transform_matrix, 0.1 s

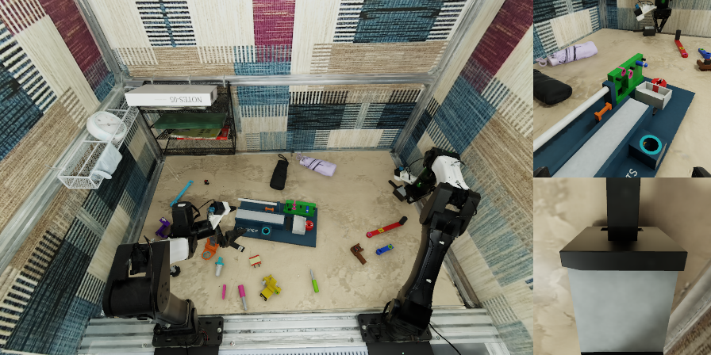R 438 -519 28, 0 0 -100, 43 -90 -1, 12. L 309 168 125, 39 -89 -22, -92 -40 -2, 89. Camera -109 69 863, 63 0 -78, -2 -100 -1
right matrix: 0.904 0.428 -0.005 0.438 0.428 -0.904 0.004 -0.519 -0.003 -0.005 -1.000 0.028; gripper: 0.012
left matrix: 0.073 -0.917 0.393 0.309 -0.206 -0.400 -0.893 0.168 0.976 -0.016 -0.218 0.125; gripper: 0.089

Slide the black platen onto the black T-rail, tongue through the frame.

right matrix: 0.904 0.428 0.001 0.439 0.428 -0.904 -0.002 -0.520 0.001 0.002 -1.000 0.028; gripper: 0.006
left matrix: 0.072 -0.917 0.392 0.309 -0.206 -0.399 -0.894 0.168 0.976 -0.016 -0.217 0.126
